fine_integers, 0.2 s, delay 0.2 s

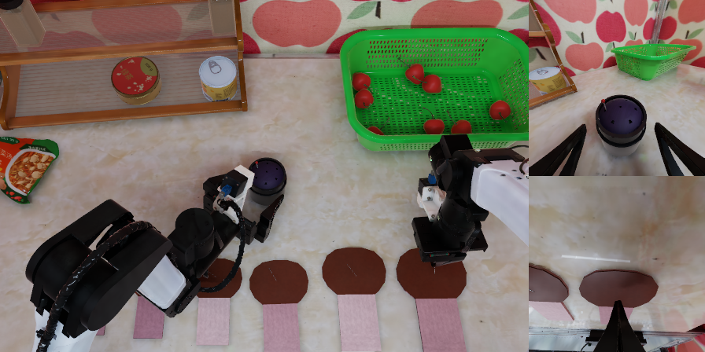R 274 -289 38, -18 -1 -98, 8 -100 0, 0. L 408 14 54, 80 -58 -15, -58 -81 0, 89. Camera 0 1 848, 48 0 -88, -1 -100 0
27443,-28879,3826,31229,1180,-2771,2,40764,1435,5389,20228,-6504,17327,8894

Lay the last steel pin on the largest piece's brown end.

27619,-28876,3041,31210,1191,-2954,1203,42529,50,5250,20250,-6517,17316,8994
